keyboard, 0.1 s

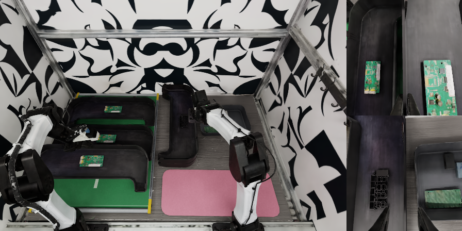R 123 787 596, -4 84 54, 100 5 -1, 37. L -351 755 415, 52 85 7, 1 8 -100, 4. Camera 911, 1 79 61, 100 -1 0

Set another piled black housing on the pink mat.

R> d1 x1 L> x4
